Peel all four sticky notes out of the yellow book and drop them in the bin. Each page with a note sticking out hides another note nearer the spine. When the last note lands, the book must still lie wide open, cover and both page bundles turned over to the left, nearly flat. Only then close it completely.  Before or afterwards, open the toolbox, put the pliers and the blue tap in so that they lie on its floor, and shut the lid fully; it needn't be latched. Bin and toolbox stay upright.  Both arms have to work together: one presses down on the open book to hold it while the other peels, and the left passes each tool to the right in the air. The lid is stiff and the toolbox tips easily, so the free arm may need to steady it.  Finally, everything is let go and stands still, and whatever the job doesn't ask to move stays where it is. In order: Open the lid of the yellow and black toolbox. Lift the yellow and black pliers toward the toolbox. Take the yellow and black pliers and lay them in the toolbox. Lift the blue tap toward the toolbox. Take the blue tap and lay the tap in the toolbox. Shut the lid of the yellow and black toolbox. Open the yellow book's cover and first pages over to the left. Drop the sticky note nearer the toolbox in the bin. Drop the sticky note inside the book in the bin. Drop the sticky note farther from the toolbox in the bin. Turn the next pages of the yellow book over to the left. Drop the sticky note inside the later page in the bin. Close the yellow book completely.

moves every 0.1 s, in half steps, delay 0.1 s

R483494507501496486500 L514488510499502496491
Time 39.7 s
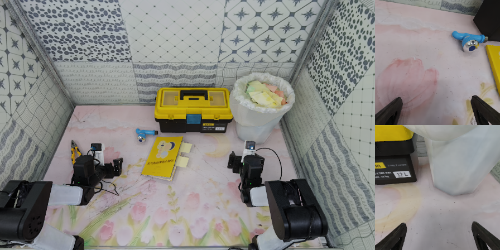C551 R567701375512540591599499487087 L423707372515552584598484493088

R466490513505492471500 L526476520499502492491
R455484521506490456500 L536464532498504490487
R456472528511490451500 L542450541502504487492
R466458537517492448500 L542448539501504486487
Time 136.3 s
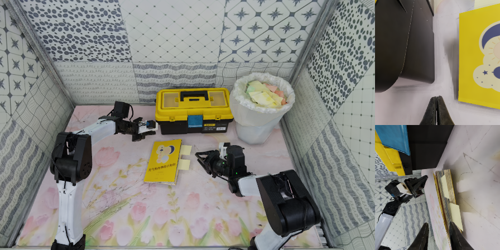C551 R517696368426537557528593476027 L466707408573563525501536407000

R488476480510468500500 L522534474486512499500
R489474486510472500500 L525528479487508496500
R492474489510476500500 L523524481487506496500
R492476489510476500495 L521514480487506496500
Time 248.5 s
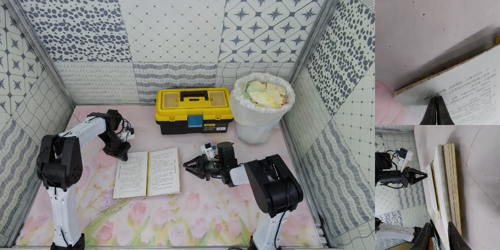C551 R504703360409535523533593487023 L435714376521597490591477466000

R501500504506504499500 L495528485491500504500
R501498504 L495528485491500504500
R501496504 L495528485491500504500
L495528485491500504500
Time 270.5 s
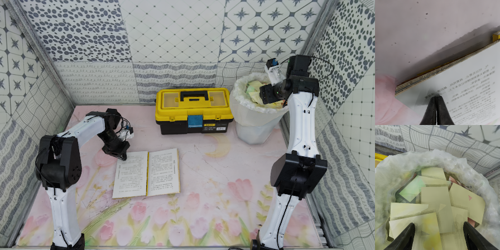C551 R587645412495571570596483523064 L435713376520597491591478466000

R498422502526500497500 L497526484490502502500
R498434500522500498500 L497526484490500502500
R497446494516500497500 L497526484490500502500
R498462490510500498500 L497526484490500502500
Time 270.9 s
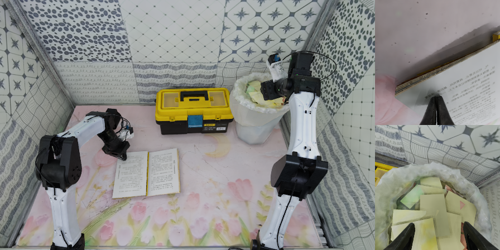C551 R587639413495565576596481522065 L435713376520597491591478466000

R499482492 L497526484490502502500
R499496496 L497526484490502502500
R502508500 L497526484490502502500
R502510500 L497526484490500502500
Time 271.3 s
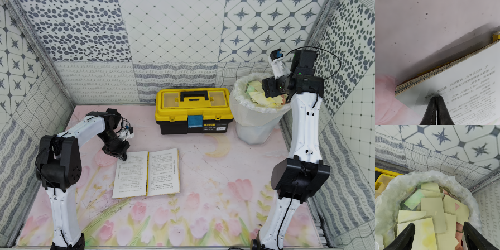C551 R586634412496561579596480521065 L435713376520597491591478466000

R502510500 L497526484490500502500
R500510500 L497526484490500502500
R500510500 L497526484490502502500
R502510500 L497526484490502502500
R502510500 L497526484490500502500
R500510500 L497526484490502502500
R500510500 L497526484490502502500
R502508502 L497526484490500502500
R500508502 L497526484490500502500
R500508502 L497526484490502502500
R503506504 L497526484490502502500
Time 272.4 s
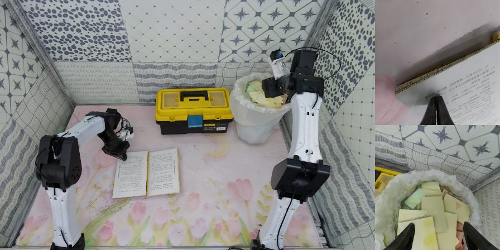C551 R586634412495562578596480521065 L435713376520597491591478466000

R503506504 L497526484490502502500
R479506486494504503500 L502502477493502503514
R455506466491508506500 L504480469495504505510
R433504447487512508500 L505456462495504507507
R440490450491510506500 L498460466495502507500
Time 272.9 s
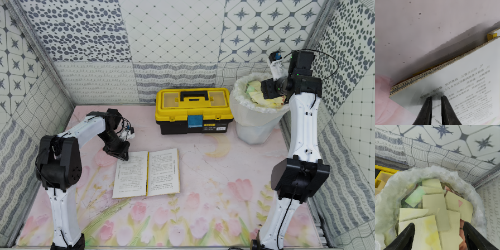C551 R584638411496565576596483520065 L436712375521597490591477465011

R443470446497512507493 L502456465506508511507
R446470441497516507493 L505450471519512513507
R439484432491518508495 L509444472528516517505
R449488446493514507500 L507446495528514511500
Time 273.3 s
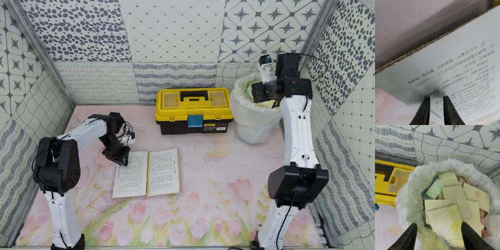C551 R574637404497569573598487516059 L436711367514598487591482462016

R449494446491516508495 L505452505533514512506
R449504442487520508495 L503458507535514514506
R441510434484524511500 L506460499536518518500
R428514432482524514494 L510454500540520517507
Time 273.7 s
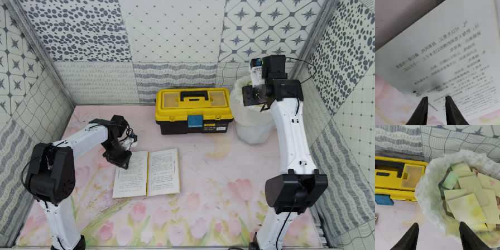C551 R564638398498573569599492511054 L437709363506600494589492454022

R434516431482528514494 L511452504542520517506
R440522432482532514500 L507454505542520517500
R441530436480532514493 L507454507542520517506
R442536440480534514493 L507454507544520516506
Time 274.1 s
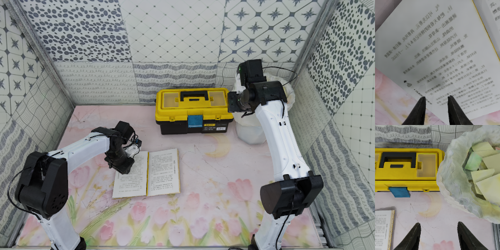C551 R551642390499579561600499502047 L439707359497600506583506445028

R443538446480534514500 L509452506544520516500
R468528459485528509500 L507454513537514511500
R469538465483526509494 L507454517537514511506
R464552470481528510494 L507458513537514513506
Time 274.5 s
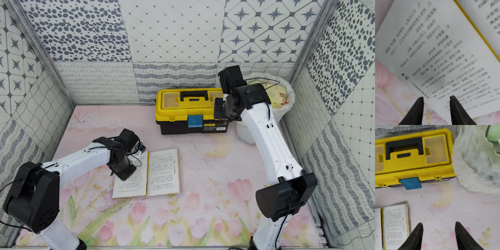C551 R540646383500584555599507491041 L441705356490598519577520439034

R449570469478530510500 L509458502537518515500
R457560476481522508500 L510456508532514510500
R459566479479522508493 L508452513534512510506
R462566481479524508493 L508454511537514511506
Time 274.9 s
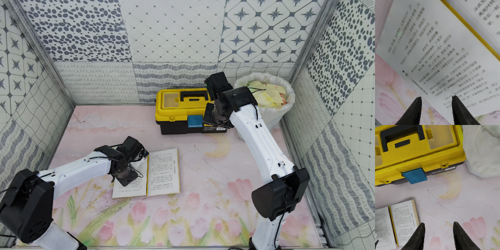C551 R532653380499588548597512480035 L442705353484594529569532435039

R451574477476526511500 L510456500539516513500
R459564477479518506500 L509456506534512508500
R457568477479518508493 L508454513536512508505
R455568476478520510493 L510454512538512509505
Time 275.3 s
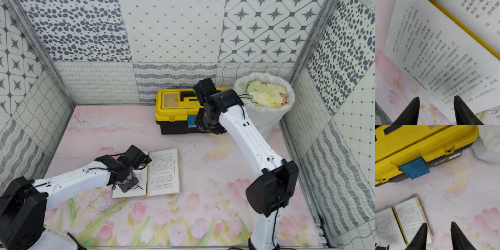C551 R526661378499592540594514469029 L443704350480590540561543434044

R444578474476522513500 L514454501539516513500
R452564481479516510500 L514454508534512508500
R451566479479518510494 L510452510536510508506
R447564479481520510494 L509454506538510509506
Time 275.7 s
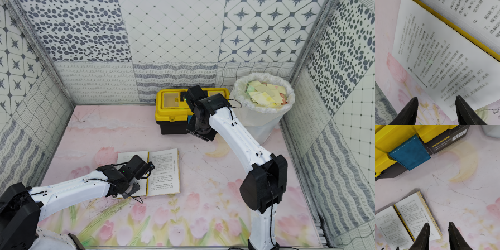C551 R519670376498595531590516459023 L444702347478583550552554434049

R437572477480520512500 L514454497539514513500
R449562479481514508500 L513456504534510508500
R451562477479516508494 L511454506534508506505
R448560473479518510494 L513456504536510506505
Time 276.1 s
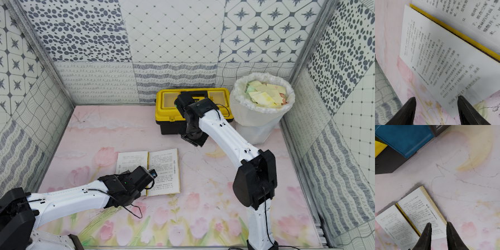C551 R511678374495597524585516450018 L446702344476576560542564436054

R435564469479520510500 L515458495538514509500
R446550473483514509500 L514458499531510504500
R445552469481514508495 L513458502533508504500
R444550470481516508495 L516456499535510504500
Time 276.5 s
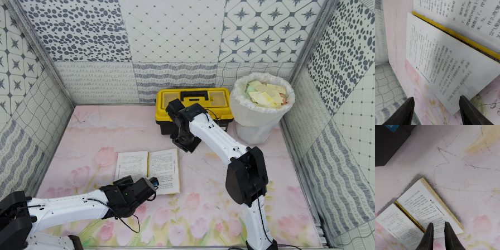C551 R503686371492598516580516442012 L447701341476568569532573440057

R433556466479518508500 L519460490536514508500
R444544470483514507500 L514460497531508502500
R443538468485514507500 L514456499533508502508
R441532466485514509500 L518456497535510502508
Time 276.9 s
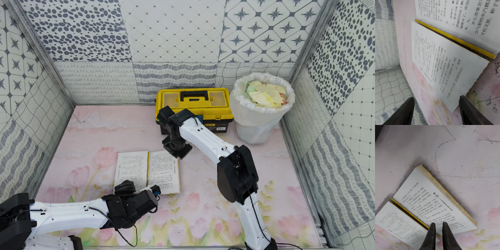C551 R494693367489599508575514435008 L449701338477560577522580445059

R428538463483516509500 L522460488535514504505
R443534466485510505500 L518460497531508500500
R441538468485510505492 L522466496528508499505
R440540471487508505492 L527474491528512499505
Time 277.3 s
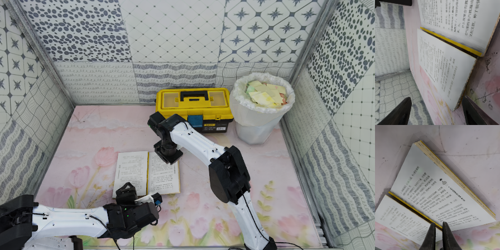C551 R484698363485599503570513430004 L451700334481550584514586451066

R438540473489508506500 L532484484529516501500
R445556476493502503500 L527502493520512500500
R461560485496498501500 L523508506513506495500
R475554495 L521504512510502490500
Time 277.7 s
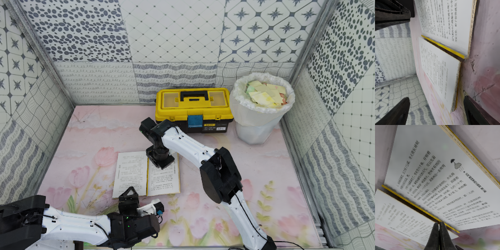C551 R475704361482598501568513428000 L454703331487544589505590456069

R494552491495496495500 L517498513508500490500
R505550483492496491500 L516494511508500490500
R510546476492496489500 L512492512506498491500
R513546473490496490500 L504496509507498495500
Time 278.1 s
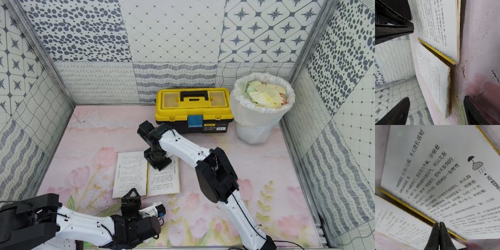C551 R473709362481598501568514428000 L455707331488544589503590457069

R516544475492496487500 L502496510506498497500
R514542475492496489500 L500498510506498497500
R516540477492496487500 L502490510505496495500
R516540475492496487500 L504488509505496495500
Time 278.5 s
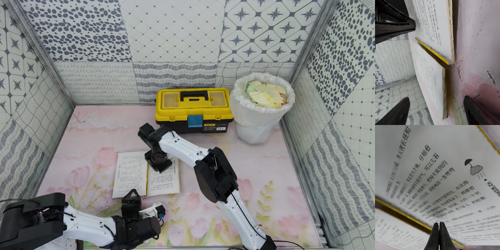C551 R474712361483599500568512428000 L454708331488543589502590457069

R516540477492496487500 L503488507503498495500
R516534477492496489500 L503488507503498495500
R514530477492496489500 L503490507503498495500
R512526479494496489500 L503488507503498495500
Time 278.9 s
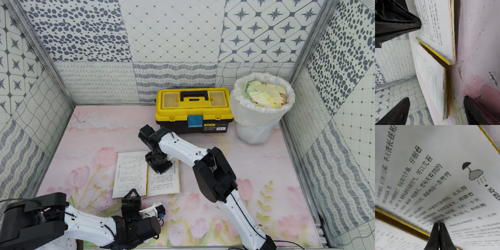C551 R474714360484599498568510428000 L454708332487542590502591458069

R512524479494496489500 L505490505503498495500
R512524479494496489500 L507490503503500495500
R512524479494496489500 L507490503503500493500
R511524482494496491500 L507490503503500495500
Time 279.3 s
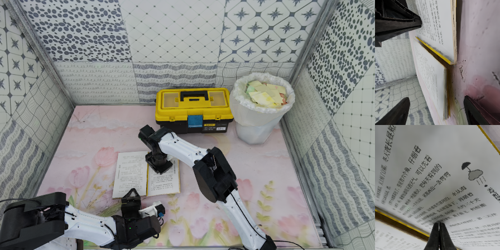C551 R474714360484599499568510428000 L454708332487542590502591458069

R511524482494498491500 L505492503
R511524482493498493500 L502494502
R511524482493498493500 L502496502
R511524482493498493500 L500496502
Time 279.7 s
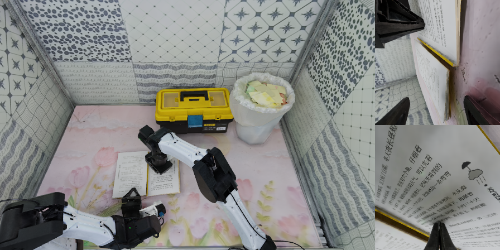C551 R474714360485599499569510428000 L455708332488542590504591458069

R511524482493498493500
R511524482493498493500
R511524482493498493500
R511524482493498493500
R511524482493498493500
R511524482493498493500 L507502505501500496500
R511524482493498493500 L512506510501502494500
R511524482493498493500 L510512512
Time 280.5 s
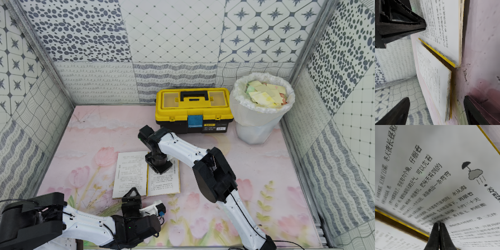C551 R474714360485599499569510428000 L455707333488541590505591459069

R511524482493498493500 L506518511
R511524482493498493500 L500524508497504505500
R511524482493498493500 L498526509495504507500
R511524482493498493500 L496522511495504505500
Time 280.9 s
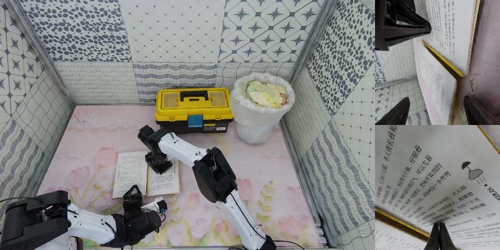C551 R474714360485599499569510428000 L456707336488539591507592461069

R511524482493498493500 L498520509495506505500
R511524482493498493500 L498518509493506503500
R511524482493498493500 L501516508493506503500
R511524482493498493500 L502516510492506501500
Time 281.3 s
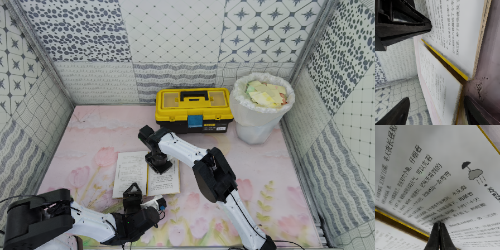C551 R474714360485599499569510428000 L455708338487539591506592461069

R511524482493498493500 L502516510494506501500
R511524482493498493500 L500514512
R511524482493498493500 L500510512
R511524482493498493500 L500510512498504500500
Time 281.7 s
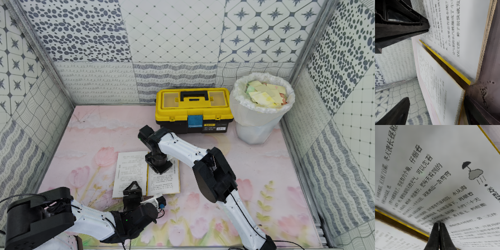C551 R474714360485599499569510428000 L454708340487541590504591459069

R511524482493498493500 L498510511496502503500
R511524482493498493500 L496506511
R512524479492498491500 L496506509494502503500
R512524479490498492500 L489498506494502503500
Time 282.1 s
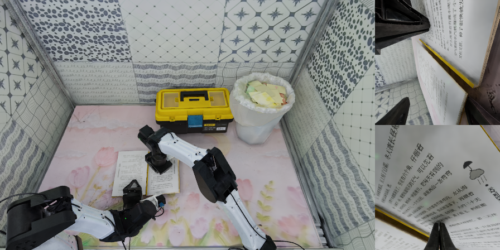C551 R474714361485599500569511428000 L454708341487541590503591459069

R512524479490498492500 L486492503494502503500
R514524479490498492500 L482486501494504503500
R514524479490498492500 L482482501
R517522481490498492500 L484484499494508503500
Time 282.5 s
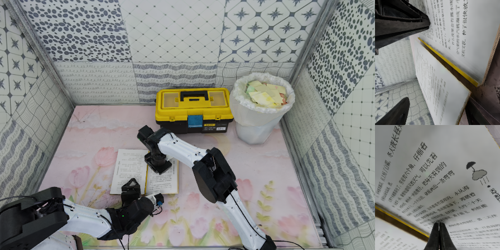C551 R473714360484599500569511428000 L452707342488544589502590456069

R517522481490498492500 L487488498491510506500
R519522482490500492500 L489492498483518505500
R519522482490500492500 L493498495474526505500
R519522482490500492500 L489482504481520497500
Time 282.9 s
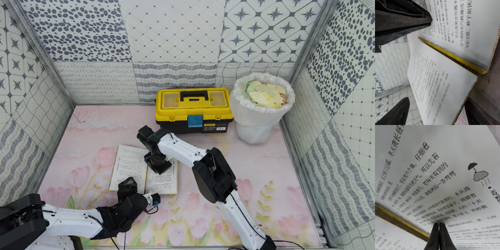C551 R473714360484599500569511429000 L450705342492549587498587451070

R519522482490500492500 L485466515490512490500
R519522482490500490500 L490474512494508491500
R521524480490500490500 L501484508497506494500
R521524480490500490500 L513494504499506496500
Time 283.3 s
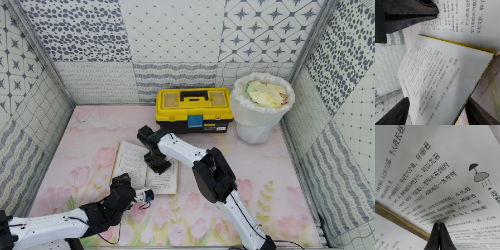C551 R473714361484599500569512429000 L446701344497554584499584446070

R521522480490500490500 L515496503499506496500
R521522480490500490500 L515494505501506494500
R521524480490500490500 L517494505501504494500
R521522480490500490500 L515494505501504494500
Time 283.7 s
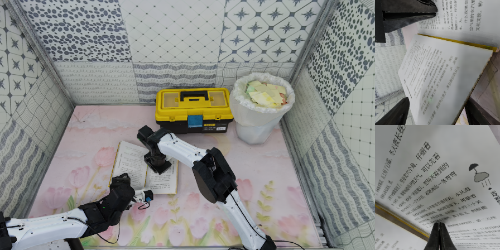C551 R473714361484599501569512429000 L445701344497555584497584445070

R521522480490500490500 L515494503501504494500
R521522480490500490500 L515494503501504494500
R521524480490500490500 L513492506501502494500
R521522480490500490500 L513492504503502493500
R521522480490500490500 L511492504503502493500
R521522480490500490500 L511492504503500493500
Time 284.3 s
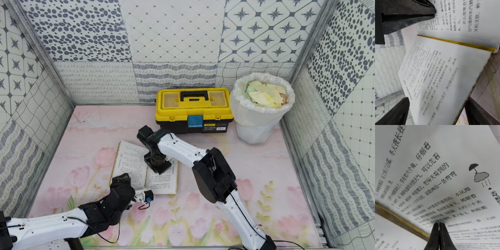C551 R473714361484599501569512429000 L446701344497555583497583445070

R521524480490500490500 L509492504503500493500
R521522480490500490500 L507492505503500493500
R521522480490500490500 L505492505503498495500
R521522480490500490500 L505492505
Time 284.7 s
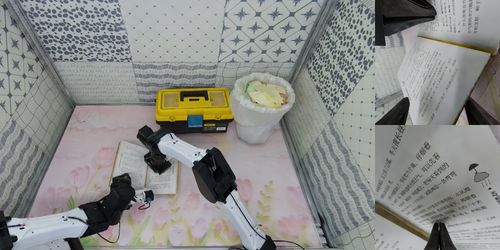C551 R473714361484599501569512429000 L446701344498555583497583445070

R521522480490500490500 L505492503
R521522480490500490500 L501492504
R521524480490500490500 L501492504
R521522480490500490500 L501494504
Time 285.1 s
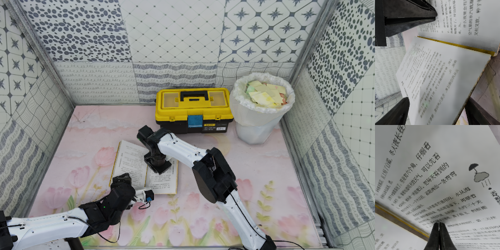C551 R473714361484599501569512429000 L447701344499555583497583445070

R521522480490500490500 L501494504
R521522480490500490500 L500496502
R521522480490500490500 L500496502
R521522480490500490500
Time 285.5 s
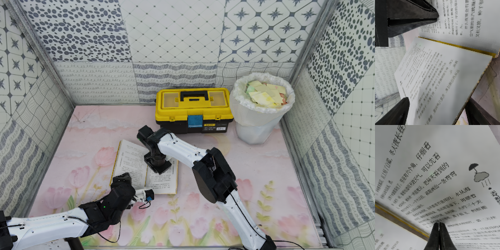C551 R473714361484599501569512429000 L447701344499555583498583445070

R521522480490500490500
R521522480490500490500
R521522480490500490500
R521522480490500490500 L501494506498516502500
R521522480490500490500 L501490508497530505500
R521522480490500490500 L499488506495538505500
R520524478488500490500 L494490501493540507500
R520524478488500490500 L484502493492536512500
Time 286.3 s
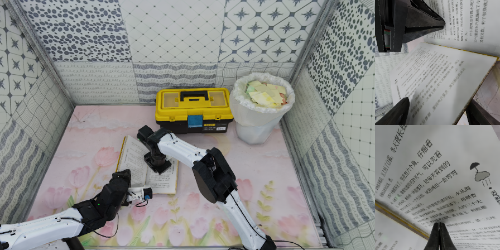C551 R473714361484599501569512429000 L448698346509555583495583445070

R522524476488500490500 L479502488492532510500
R524526475488500490500 L481498485494530509500
R522524478488500490500 L481496483495528507500
R524524477488500488500 L487496484495528507500
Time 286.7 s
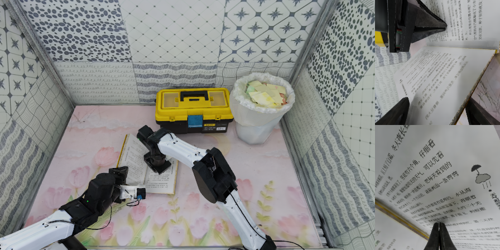C551 R473714361483599501569513429000 L446694347520555581488583446070

R524524477488500488500 L493498483493530507500
R524524477488500488500 L499502482492532510500
R524524477488500488500 L506510477488536510500
R524524477488500488500 L509518472488538512500
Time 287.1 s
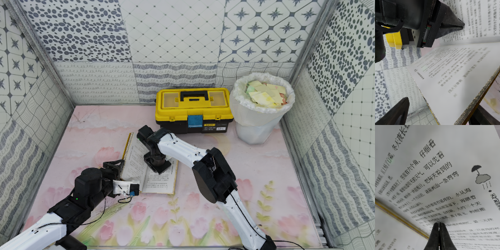C551 R473714361483599501569513429000 L444684350529548583488588454070

R524524477488500488500 L513522469488540512500
R532496486490500492500 L518524466492538510500
R540468495491500494500 L522524465493536507500
R545446500493500495500 L522526467495532505500
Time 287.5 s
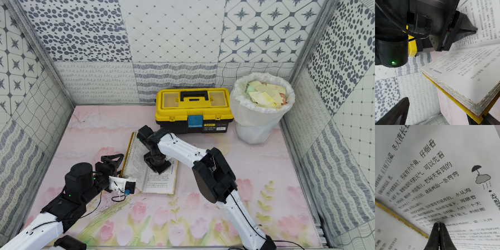C551 R473714361483599501569513429000 L446677351540541582483591463070

R569440501493500495514 L523526469497528505500
R588434512498502498506 L523528471497526505500
R603430519 L525530471497526505500
R584432523507502503500 L519544472491522506500
